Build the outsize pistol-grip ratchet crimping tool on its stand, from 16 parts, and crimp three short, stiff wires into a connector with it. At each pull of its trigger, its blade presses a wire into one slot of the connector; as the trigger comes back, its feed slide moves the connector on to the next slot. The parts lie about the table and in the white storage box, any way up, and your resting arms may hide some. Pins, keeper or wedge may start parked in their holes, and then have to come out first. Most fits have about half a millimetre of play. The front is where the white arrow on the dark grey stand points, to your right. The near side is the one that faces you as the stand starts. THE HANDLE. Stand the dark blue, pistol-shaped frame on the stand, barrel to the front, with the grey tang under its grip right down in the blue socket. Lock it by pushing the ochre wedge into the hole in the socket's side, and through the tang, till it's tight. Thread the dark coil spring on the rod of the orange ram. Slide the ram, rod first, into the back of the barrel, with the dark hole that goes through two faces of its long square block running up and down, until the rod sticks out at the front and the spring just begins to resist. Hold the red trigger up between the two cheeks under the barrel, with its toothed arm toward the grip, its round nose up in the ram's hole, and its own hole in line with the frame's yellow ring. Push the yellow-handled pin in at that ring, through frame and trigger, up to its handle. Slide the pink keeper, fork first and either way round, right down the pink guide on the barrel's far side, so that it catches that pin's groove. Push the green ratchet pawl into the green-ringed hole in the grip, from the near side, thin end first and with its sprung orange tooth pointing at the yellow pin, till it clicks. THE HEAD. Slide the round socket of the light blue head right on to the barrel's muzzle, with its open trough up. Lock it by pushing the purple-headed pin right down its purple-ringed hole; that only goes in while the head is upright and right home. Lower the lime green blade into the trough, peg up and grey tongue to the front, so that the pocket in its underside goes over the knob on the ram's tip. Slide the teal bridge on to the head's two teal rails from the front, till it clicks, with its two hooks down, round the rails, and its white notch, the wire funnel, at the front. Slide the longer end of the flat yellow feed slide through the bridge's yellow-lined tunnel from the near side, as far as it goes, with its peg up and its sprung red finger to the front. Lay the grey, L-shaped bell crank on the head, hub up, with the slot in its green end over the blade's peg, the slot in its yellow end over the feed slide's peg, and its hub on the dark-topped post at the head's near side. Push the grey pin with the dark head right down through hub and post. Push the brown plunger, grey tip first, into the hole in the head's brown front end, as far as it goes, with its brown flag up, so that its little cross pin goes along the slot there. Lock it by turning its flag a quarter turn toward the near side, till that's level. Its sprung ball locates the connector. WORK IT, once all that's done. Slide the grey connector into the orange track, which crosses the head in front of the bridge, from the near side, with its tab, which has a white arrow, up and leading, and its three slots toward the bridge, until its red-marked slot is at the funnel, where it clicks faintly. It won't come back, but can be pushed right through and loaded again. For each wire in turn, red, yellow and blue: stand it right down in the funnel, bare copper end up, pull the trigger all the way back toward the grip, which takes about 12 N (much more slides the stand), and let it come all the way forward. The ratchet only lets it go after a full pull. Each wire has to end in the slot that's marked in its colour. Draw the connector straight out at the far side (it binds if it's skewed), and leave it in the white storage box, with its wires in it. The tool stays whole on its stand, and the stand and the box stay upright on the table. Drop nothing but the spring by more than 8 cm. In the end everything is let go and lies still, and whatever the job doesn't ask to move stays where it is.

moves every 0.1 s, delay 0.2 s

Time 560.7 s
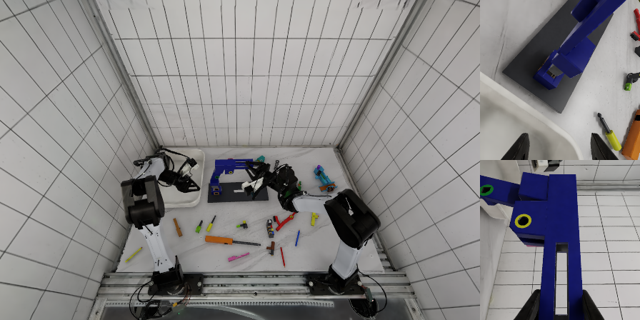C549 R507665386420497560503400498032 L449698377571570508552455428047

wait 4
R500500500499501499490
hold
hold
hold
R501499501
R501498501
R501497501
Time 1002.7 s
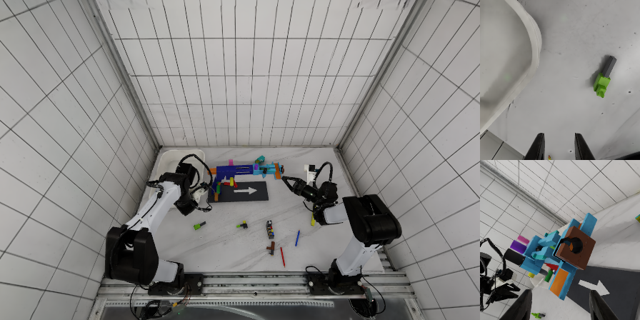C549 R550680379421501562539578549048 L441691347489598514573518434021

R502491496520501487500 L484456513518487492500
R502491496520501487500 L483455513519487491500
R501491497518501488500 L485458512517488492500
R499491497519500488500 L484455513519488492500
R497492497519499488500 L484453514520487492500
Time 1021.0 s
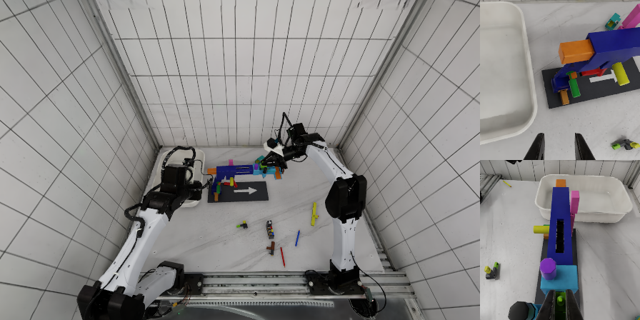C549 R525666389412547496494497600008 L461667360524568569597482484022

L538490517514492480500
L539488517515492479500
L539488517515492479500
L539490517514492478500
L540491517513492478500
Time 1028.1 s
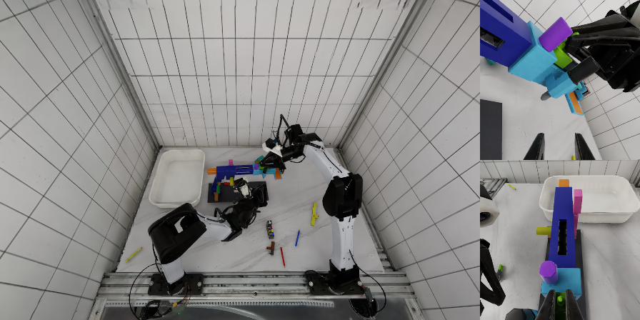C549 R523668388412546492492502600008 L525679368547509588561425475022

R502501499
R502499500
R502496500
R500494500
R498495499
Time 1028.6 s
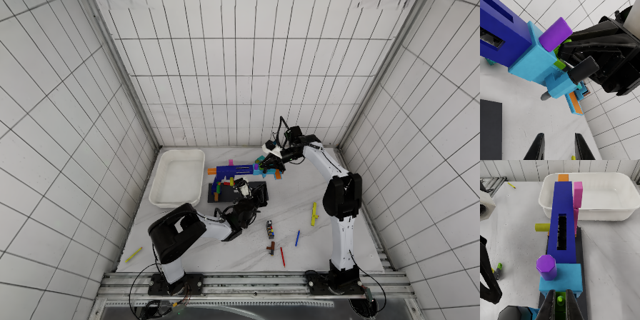C549 R523670389412546492492503600008 L525679368547509588561425475022

R498495499
R498495498
R498495498
R499495497
R500495498
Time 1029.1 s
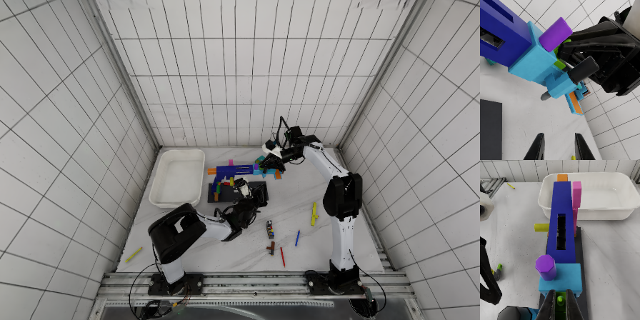C549 R523670389412546492493504600008 L525679368547509588561425475022

R501495499
R500496499
R499497499
R498499498
R498500498
R498499498
R498497498
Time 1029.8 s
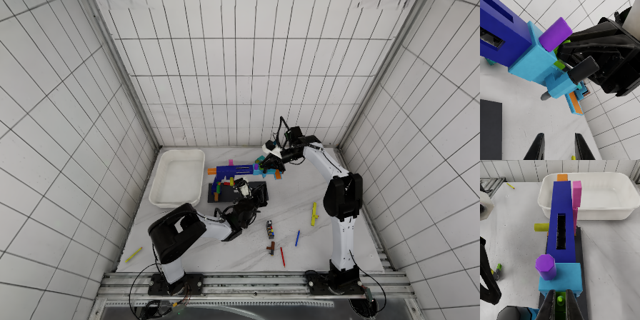C549 R523671389412546492493503600008 L525679368547509588561425475022

R498495498
R498495498
R498495498
R499496498
R499497499
hold
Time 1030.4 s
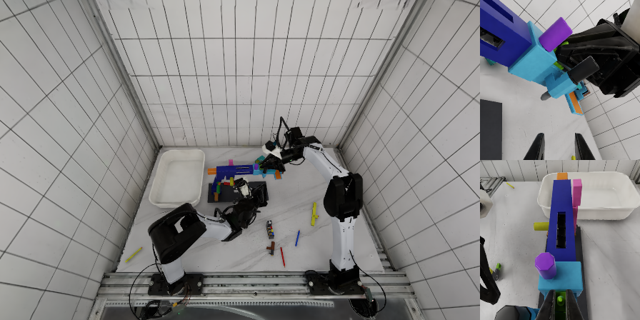C549 R523670389411546493493502600008 L525679368547509588561425475022

hold
R500502500
R500502500
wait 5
R500504501
R500506502501500500492
R499508501
R500511500500500499492
R499507500
R499503500
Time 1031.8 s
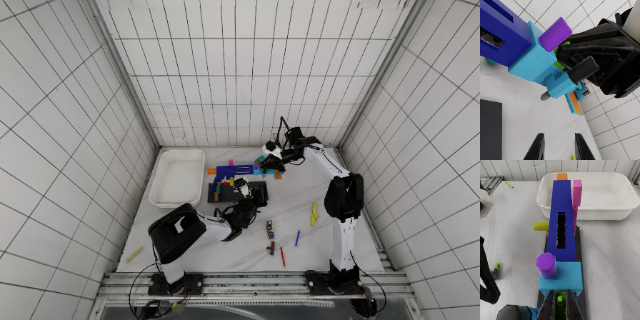C549 R524672388412546493494502600008 L525679368547509588561425475022

R499503500
R499503500
R499503500
R499503500
R499503500
R499503500
R499503500
R499503500
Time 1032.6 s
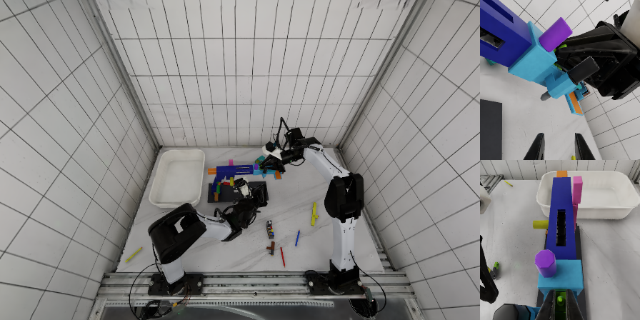C549 R524672388412546494494501600008 L525679368547509588561425475022

R500502500
R500503500
R500503500
R500502501
R501501501
R501501501500500500514
R501501501500500500514
R501501501500500500512
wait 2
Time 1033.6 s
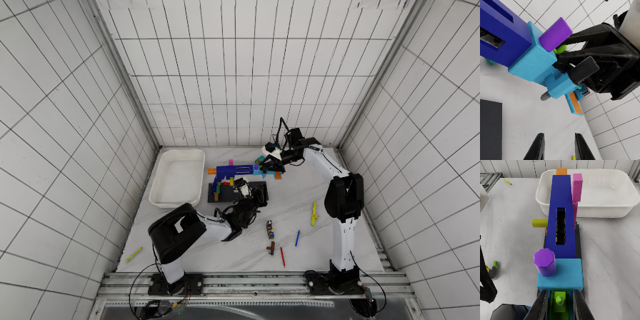C549 R524672389412547494494501600021 L525679368547509588561425475022

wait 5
R514492502
R527486503499501501500
R529485503
R535490508498505500500
R534495511497507500500
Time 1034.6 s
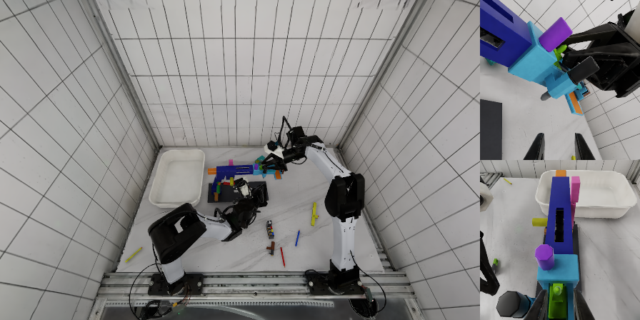C549 R529669390412547496495499600021 L525679368547509588561425475022

R535497515497509500500
R534500525499512500506
R531503532500515500506
R527505537501517500500
R524511541501519500509
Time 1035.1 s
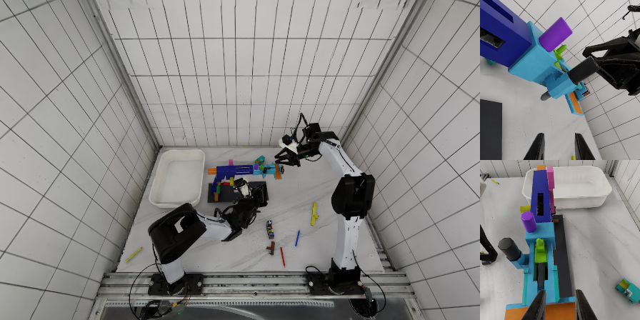C549 R543667397412547507508500600027 L525679368547509588561425475022

R524514544501521499509
R521511541502521499505
R516512544503522499509
R512515545503524499509
R508507538504520499505
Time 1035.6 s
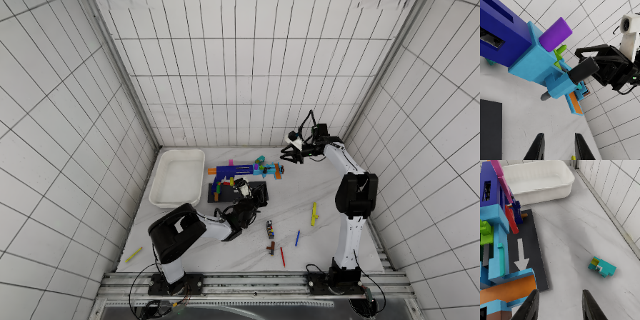C549 R550674410415547525529502596040 L525679368547509588561425475022

R504509538505520499511
R500512540505521499511
R498517537504520499505
R491523537503519499512
R488529537502519499512
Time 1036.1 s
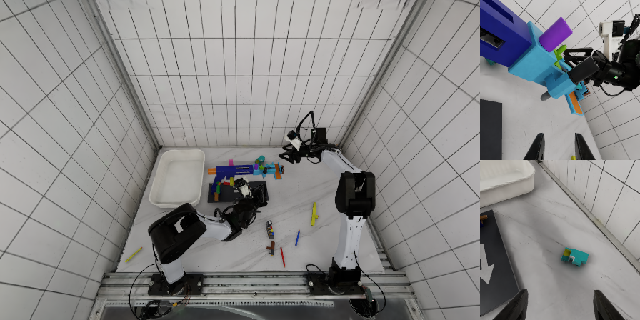C549 R552681421424548543550501587055 L525679368547509588561425475022

R488534536501520499506
R486536533501519499500
R484533532502519500500
R485529531503518500500
R491518525503514500500
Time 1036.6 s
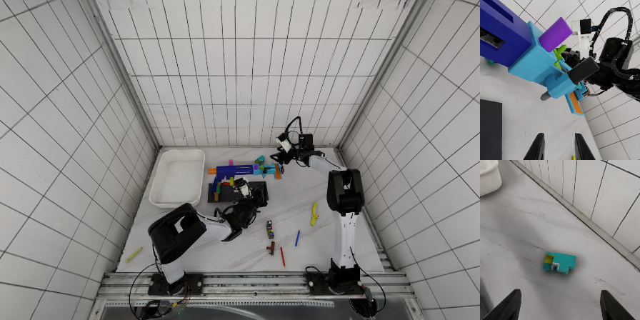C549 R545695430433550554564501577067 L525679368547509588561425475022

R492514521503511500500
R492507519504509500500
R490503519505508500500
R488502517505507501500
R489500515505506501500
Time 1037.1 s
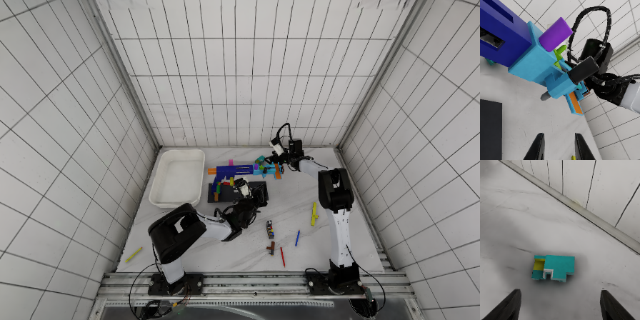C549 R540705434439553559571502571067 L525679368547509588561425475022

R492499515505505501500
R494497515505505501500
R494497514506505500500
R493497513505505500500
R492498513505504500500
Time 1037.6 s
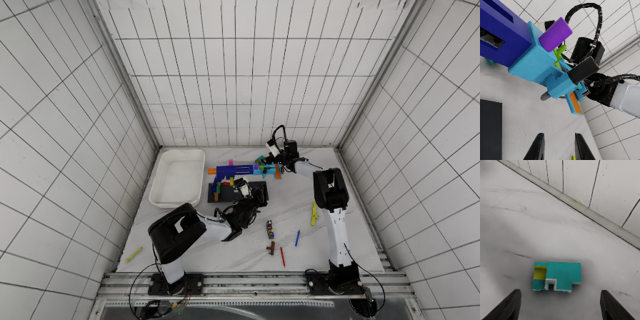C549 R536709436441553560572502569067 L525679368547509588561425475022

R494497512505504501500
R497495511505504501500
R499494511505504501500
R500494510505504501500
R499494510505504501500
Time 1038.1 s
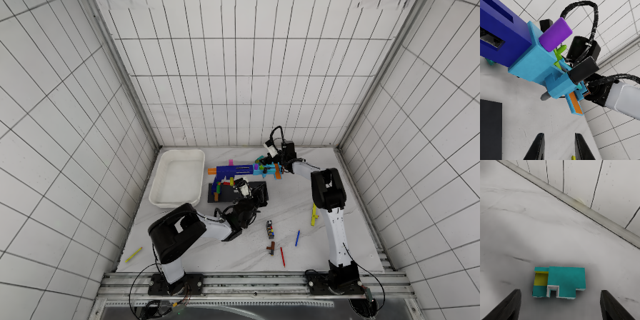C549 R535710436441553561573502569067 L525679368547509588561425475022

R499494510504504500500
R499496508503503500500
R499497505
R500497503
R500497502
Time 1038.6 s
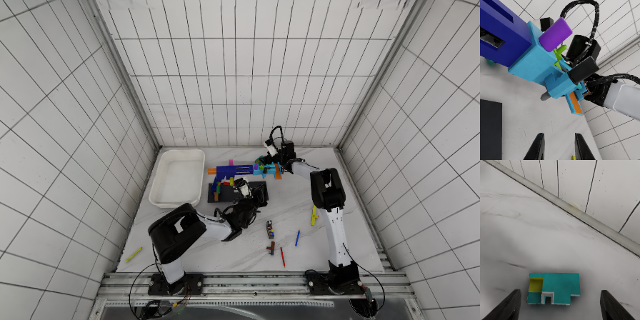C549 R535709438443551564575500567067 L525679368547509588561425475022

R500498501
hold
hold
hold
hold
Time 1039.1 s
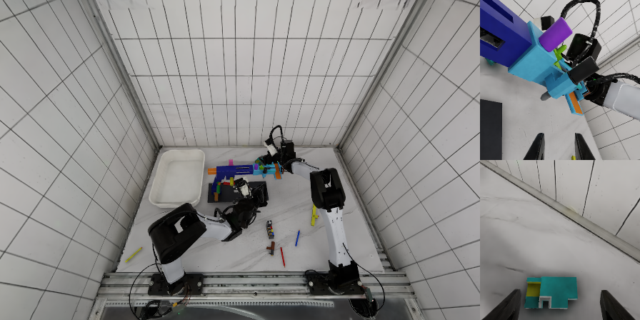C549 R535708439443550565575500566067 L525679368547509588561425475022

R497510502
R493520505
R491527507
R491530506
R495519504
R496506503
R497496502
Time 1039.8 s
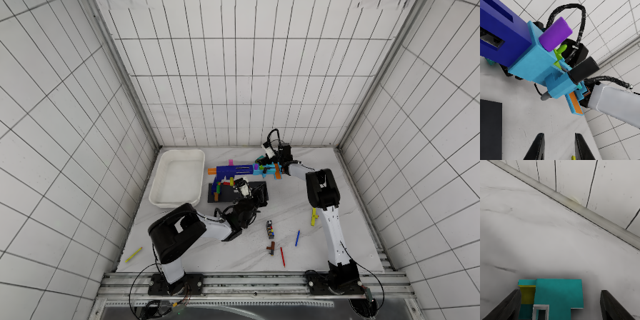C549 R533718441443552564575501566067 L525679368547509588561425475022

R497496501
R497498500
R497498500501499501460
R497498500501499501460
R498499499500499501460
